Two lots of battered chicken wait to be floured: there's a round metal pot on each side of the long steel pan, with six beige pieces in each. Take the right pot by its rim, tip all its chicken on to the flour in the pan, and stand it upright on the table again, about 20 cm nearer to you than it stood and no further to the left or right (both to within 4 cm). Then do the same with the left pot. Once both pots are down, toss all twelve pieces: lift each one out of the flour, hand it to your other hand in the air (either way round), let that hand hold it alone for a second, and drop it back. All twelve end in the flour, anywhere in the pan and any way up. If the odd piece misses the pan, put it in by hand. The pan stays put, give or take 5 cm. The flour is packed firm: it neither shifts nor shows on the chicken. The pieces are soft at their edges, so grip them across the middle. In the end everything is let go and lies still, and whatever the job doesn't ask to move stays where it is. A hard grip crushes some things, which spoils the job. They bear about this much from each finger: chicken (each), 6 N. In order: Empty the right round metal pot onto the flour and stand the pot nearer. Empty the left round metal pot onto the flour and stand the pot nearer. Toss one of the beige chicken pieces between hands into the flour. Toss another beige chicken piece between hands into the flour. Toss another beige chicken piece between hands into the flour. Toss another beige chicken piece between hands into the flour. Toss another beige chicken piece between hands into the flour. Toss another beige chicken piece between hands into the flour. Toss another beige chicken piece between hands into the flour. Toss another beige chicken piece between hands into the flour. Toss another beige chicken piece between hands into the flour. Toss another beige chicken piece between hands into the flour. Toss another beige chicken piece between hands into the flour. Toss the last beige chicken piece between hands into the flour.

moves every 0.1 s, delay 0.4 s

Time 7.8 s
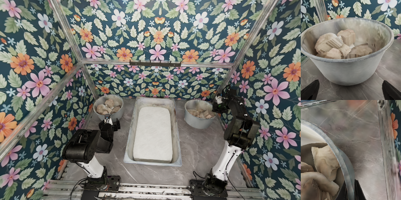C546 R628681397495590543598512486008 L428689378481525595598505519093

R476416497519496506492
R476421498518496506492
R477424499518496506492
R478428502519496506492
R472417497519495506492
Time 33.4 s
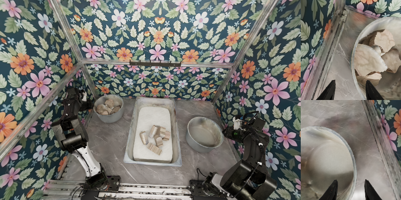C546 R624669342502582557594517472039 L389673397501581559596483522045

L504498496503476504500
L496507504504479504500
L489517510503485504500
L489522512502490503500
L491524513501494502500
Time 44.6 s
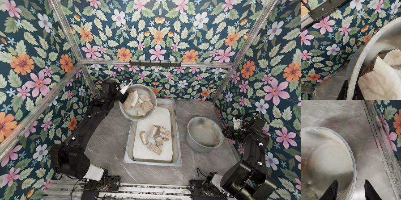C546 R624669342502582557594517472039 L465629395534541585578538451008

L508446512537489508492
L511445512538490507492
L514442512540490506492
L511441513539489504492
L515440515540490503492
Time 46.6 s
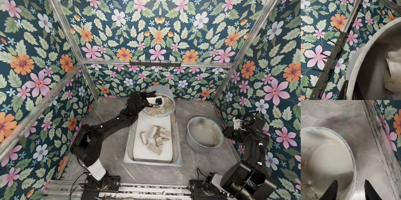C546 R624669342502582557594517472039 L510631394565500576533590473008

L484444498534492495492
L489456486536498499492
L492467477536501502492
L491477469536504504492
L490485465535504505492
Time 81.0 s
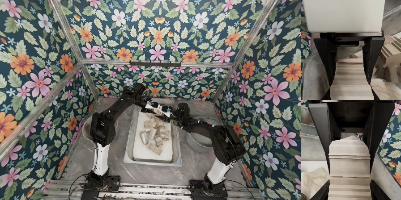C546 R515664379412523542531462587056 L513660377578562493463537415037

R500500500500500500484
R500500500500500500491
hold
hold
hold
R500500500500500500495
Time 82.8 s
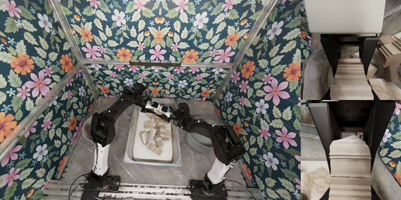C546 R515665379412524542531462587038 L513660378578562493463537415037

R500497500
R500497500
R500497500
R500497500
R500497500 L496497499
R500497500 L492494499
R500497500 L480486500499499501500
R500497500 L470479499498498501500
R500498500 L466479497494493501500
L467483493490490501500
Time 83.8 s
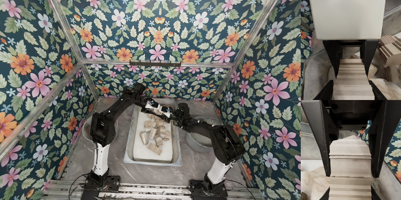C546 R515665378412524541531463588038 L513660378579562493463538415050

L471486488486485501500
L473485486485481502500
R500499500 L473489485483478502500
R501498500 L472493488483476503500
R504497507497502495500 L471499490482475504500
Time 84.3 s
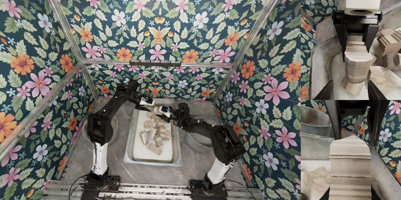C546 R515665379412524542531462587038 L502655381578563498470535411051

R506495514495503491500 L471501493483475504500
R512500526492506484500 L471502493484475504500
R517509533490508479500 L471502493484474504500
R522529536485510475500 L471502493484474504500
R525549535481510473500 L471502493485474504500
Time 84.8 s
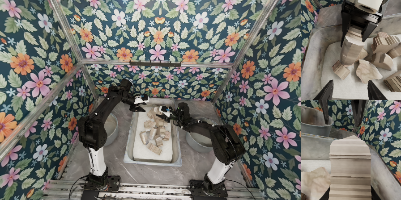C546 R515664379413525542531463587038 L492653378575566505493516402051

R521553519482507478500 L478502494489481503500
R522554516482507477500 L478503492488481504500
R522548517483508476500 L477504491487480504500
R517534516488506481500 L480504491489483503500
R519537515487507481500 L478504489489482503500
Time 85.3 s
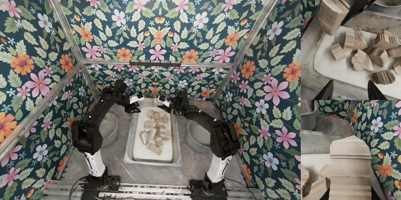C546 R518659394422540548532460586038 L483654377570571513519499402051

R520542511486506480500 L478503490489482503500
R518539512487506482500 L480503490489483503500
R517539508487505483500 L480503490489483504500
R516537501487505484500 L481504489489484504500
R514533501489504485500 L481503489490485503500
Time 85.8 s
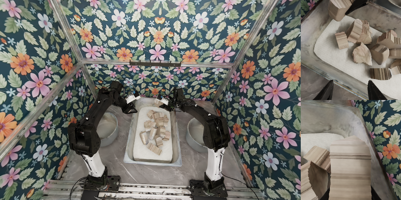C546 R523670402437562547532466588038 L477655376564575517538488408051

R512530499490503487500 L483502489492487503500
R511526496491502490500 L484502490493488503500
R508522493492500492500 L486502489493488503500
R506518492493500494500 L486503490493489503500
R504515494494499495500 L485503490493489503500
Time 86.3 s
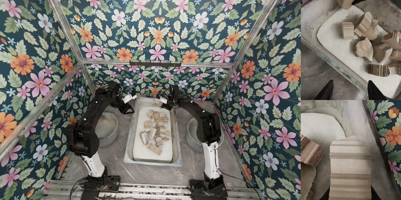C546 R527679409453577544535470589038 L471656375558579519556479420051

R503515494495499495500 L485503490493489503500
R502515494495499496500 L487502490494490503500
R502516493495499496500 L490501491496493502500
R502515493495498496500 L493500491497495502500
R501515493495498496500 L494499491498496502500
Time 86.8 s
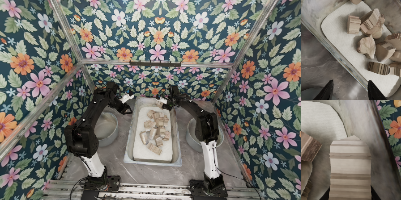C546 R529682410459581542535472589038 L467657374554582520565475428051

R501515493495498497500 L495499491498497502500
R501514493495498497500 L496499492
R501512494496499497500 L496499493
R501508495497499498500 L497500496
R500502498 L498501498
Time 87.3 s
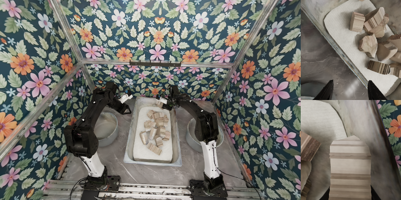C546 R529683410460581542535472589038 L465658374552583520569473433051

hold
hold
hold
hold
hold
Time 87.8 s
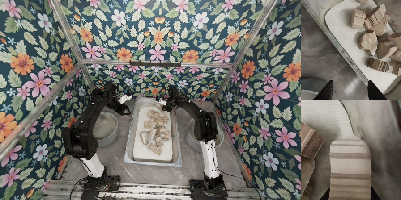C546 R530686408461584538533475591038 L464657372550584520571473434051

R500501500500500500516 L492503499496493500500
R500501500500500500516 L484505497492487501500
R500501500500500500510 L477507495488481502500
L475508494486478503500
R502495498 L478508494485477503500
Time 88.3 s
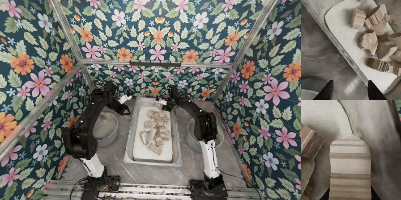C546 R529686408461584538533474591038 L464657372550584520571473435051

R504490497 L480508495485476503500
R508478489499500502500 L494507500487476502500
R512466482498499505500 L507507506490476502500
R511462480499499505500 L513506509493481501500
R512456471498498509500 L522506513496482501500
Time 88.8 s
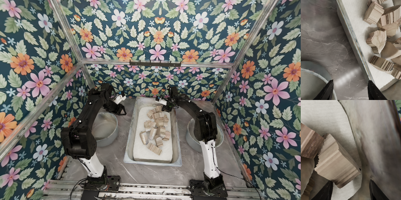C546 R529686408461584538533474591053 L456659370543588519585468458051

R512458464497497512500 L527506517497482500500
R512462456494496515500 L531508520498481500500
R508472466495497512500 L523507518499485500500
R505474464495497513500 L521507519500484501500
R503476459494496514500 L523506520500483501500
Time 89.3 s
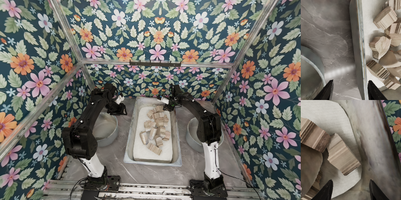C546 R532678404458583537534477591053 L458661370536591519593467484051

R504476451493496516500 L529507521500482501500
R503474463496497514500 L525506519500486500500
R501472464497498515500 L528505522501482500527
R500474463497497516500 L532505525501479500527
R501481465496498514500 L530504524501481500514
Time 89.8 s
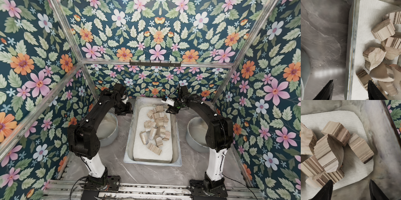C546 R535671390446579530533487594053 L468663373531592522594467502051

R500482475497498511500 L536507524501480500507
R499483485499499509500 L535509524500477501506
R499488489499499507500 L529507523501479501500
R500491490499500505500 L533511522501478501500
R501491491499500504500 L530513521500477501500
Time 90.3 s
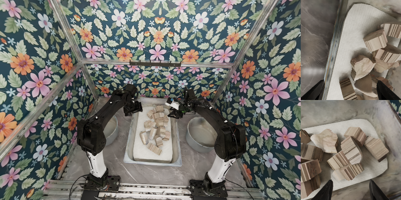C546 R536665378435572525532495595053 L481666378527593525592468521078

R501490492500500504500 L527512521501479501500
R501491492500500504500 L524514517500481501500
R501490492500500504500 L517515513499483502500
R501491494 L514513513500485502500
R500494497 L512513511500488502500
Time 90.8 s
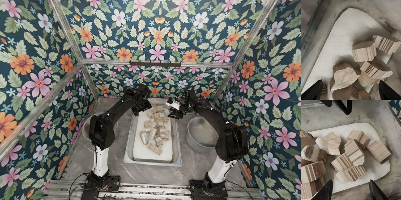C546 R536664377432569524531497595053 L492668383521593530586468540082

L511513508500490503500
R500503499 L510511507500492503500
R500503500 L509511507500493503500
L508512506500494503500
L507513506499494503500
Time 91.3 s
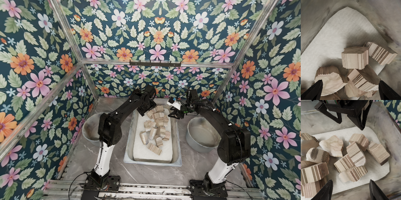C546 R536660375430567525531497595053 L500672388515593532576468556082

L507512505499495503500
L506510504500496503500
L504508502500498503500
L503507501
L503507502
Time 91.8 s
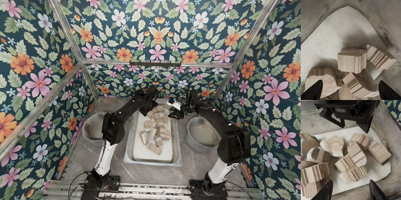C546 R536661375430567524531498595053 L503675390512594533571468563082

L503507502
L503506502
L502505500
hold
hold
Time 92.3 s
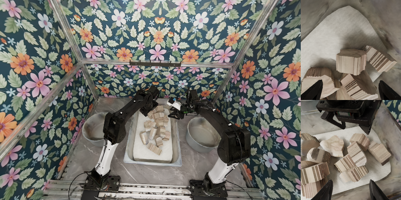C546 R536661375430567524531498595053 L503676391511594533569469565082

hold
hold
hold
L500507501500501499493
L500515503500501499493
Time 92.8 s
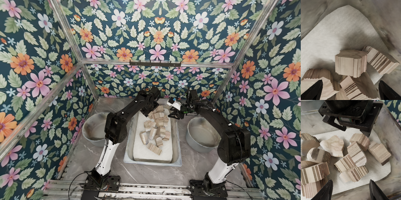C546 R536661375430567524531498595053 L504677391509594533570470565082

L501526506500502499495
L502528508
L504526510501502498500
L504520509501502498500
L503519508
L502519507
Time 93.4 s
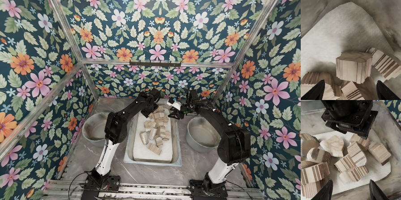C546 R536661375430567524531498595053 L504682391508594532570471565076

L501519506
L500519505
L499518504
L499516504
L499516505
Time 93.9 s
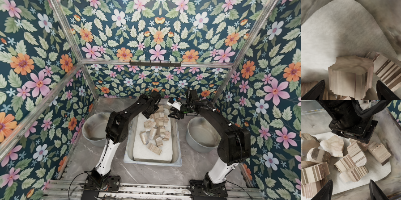C546 R536661375430567524531498595053 L506688393510593534570469564076

L498516505
L497514503
L497511502
L497508501
L497508501
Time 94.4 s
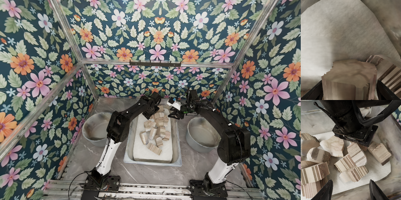C546 R536661375430567524531498595053 L507692395510593534571469564076

L497508500
L497508500
L497507500
L499504500
L501502500
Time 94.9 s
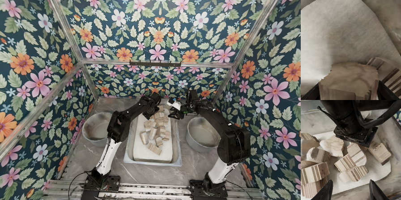C546 R536661375430567524531498595053 L507693395510593535571469564076

L502501499
hold
hold
hold
hold
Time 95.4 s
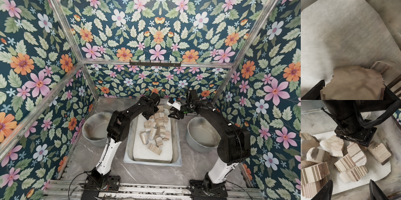C546 R536661375430567524531498595053 L506695396510594533571470563076

L502499501
L503498503
L503498503
L502495503
L502492502501500499486
L501492502502500499486
L502492502502500499492
L501492501
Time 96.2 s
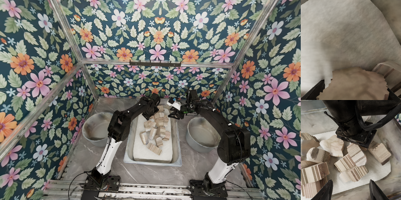C546 R536661375430567524531498595053 L506697396510594532571471564076

L500493501
L500493501
L500493502501499500495
L500493501501499500495
L499495501
L499498501
L499498501
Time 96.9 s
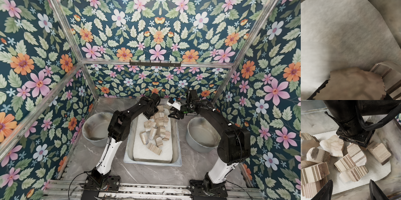C546 R536661375430567524531498595053 L506696396511594533571470563061

L500498501
L500498502
L500498502
L500498501
hold
hold
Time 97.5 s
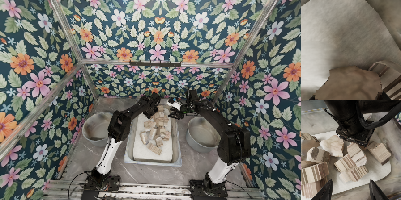C546 R536661375430567524531498595053 L506695396511594533571470563058

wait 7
L500499501501500499504
hold
hold
hold
hold
hold
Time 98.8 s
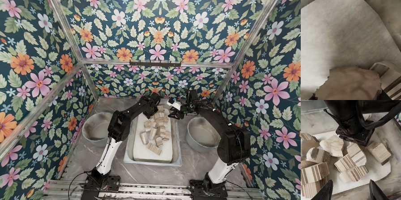C546 R536661375430567524531498595053 L506695397510594533571470564060

L500500498499501500495
L500500498499501500495
hold
hold
hold
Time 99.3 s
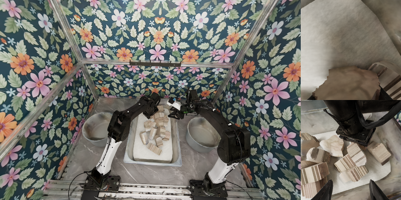C546 R536661375430567524531498595053 L506695397511593534571469564060

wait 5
R500499500 L501496499
R500498500 L501492500
R499495500500498500500 L501481500
R498493500500496501500 L501469501
R498493499500495501500 L502461501503504497500
R497494496499494501500 L502459500504507494500
R496494494499494502500 L501465496506511491500
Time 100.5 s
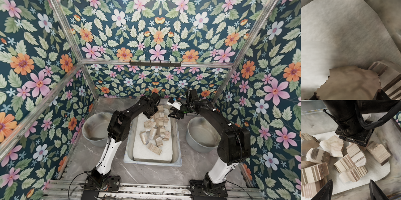C546 R536661375430567525531498595053 L506695396511594533571469564058

R495493493498493503500 L503466496508515488500
R494493493498493503500 L506468496510517485500
R493493493498492503500 L510469501512519483500
R492494493498492503500 L513472503513520482500
R491495492498492503500 L514472503514520482500
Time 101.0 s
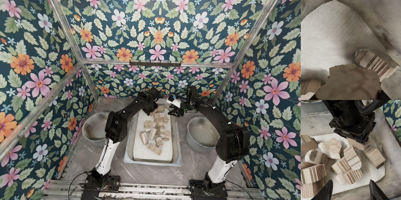C546 R535657377429566524527494596053 L506681394518592534573464558058

R490496492498492503500 L515471502515520482500
R489497492498493503500 L516468500515521481500
R487499492498492503505 L516467499516521480500
R486500492498492503505 L516466498516521480500
R485501492498492503500 L516468496516521480500
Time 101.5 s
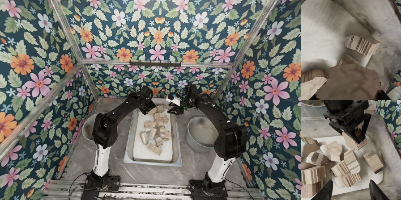C546 R533654378426564521521492597053 L506672390542584535575447539058

R486502492498492503500 L517468494516522480500
R486503492498492504500 L518472491516522480500
R486504492498492504500 L517475489516521480500
R489503492498493503500 L515480493514516484500
R490502493499494503500 L513487496513513486500
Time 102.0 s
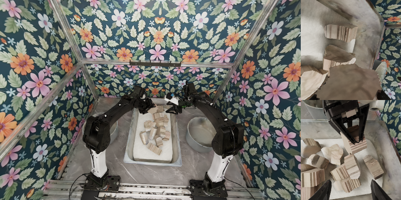C546 R530653379425563518515490598058 L508663386565569531568428516058

R491500493499495503500 L511491500512511488500
R492501493499495503500 L509495500511510489500
R492501493498495503500 L507495501510509490500
R493502494498495503500 L507492503509507492500
R493501494498496503500 L506493504509505493500
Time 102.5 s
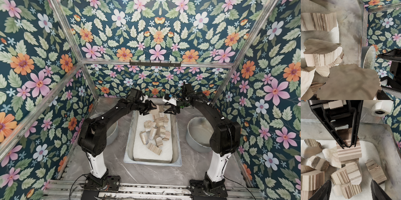C546 R527655379423562514510490599058 L511660380581554523556417498058

R493501493498496503500 L505496504508504494500
R493500493498496503500 L504500503507504494500
R493500493498496503500 L504499504506503495500
R494500494498497503500 L504495505506503495500
R495500494498497502500 L504493506506502496500
